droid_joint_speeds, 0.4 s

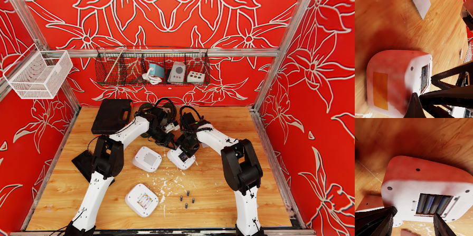R joints 27 118 90 -47 -16 65, 385 -68 68, 11 34 -93, -59 -74 -34, 52. L joints -27 145 127 -64 44 5, 407 -34 66, -22 -68 -70, -49 -55 68, 0. Camera -110 -45 873, 67 0 -75, 0 -100 0

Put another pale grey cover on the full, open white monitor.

[-0.16, 0.00, 0.00, 0.07, 0.24, -0.81, 0.24, 0.00, 0.02, 0.04, -0.03, 0.00, 0.02, 1.00]
